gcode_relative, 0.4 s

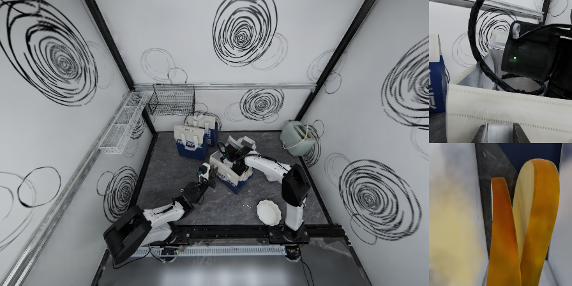R 285 -39 107, 1 9 -100, 67 -74 -6, 8. L 273 75 235, 83 -55 5, -55 -82 12, 22. Camera -104 83 901, 64 -1 -77, -1 -100 0

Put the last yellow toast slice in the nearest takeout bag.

T1 G91 G1 X-0.6 Y-0.7 Z-0.6 A0.0 B0.2 C-0.5 S30.5
T2 G91 G1 X0.0 Y0.0 Z0.0 A0.0 B0.0 C0.0 S12.2
